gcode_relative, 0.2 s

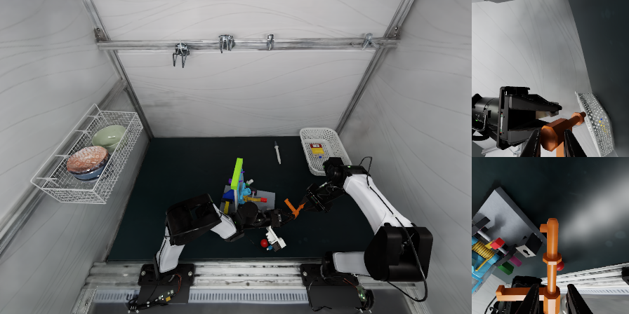R 212 -230 146, 1 47 -88, -72 -61 -33, 23. L 172 -168 137, 11 -99 -4, 37 8 -92, 23. Camera -134 37 862, 65 1 -76, 0 -100 -1

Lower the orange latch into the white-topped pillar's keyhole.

T1 G91 G1 X0.0 Y3.0 Z-5.9 A0.0 B0.0 C0.0 S23.9
T2 G91 G1 X0.0 Y0.0 Z0.0 A0.0 B0.0 C0.0 S0.0
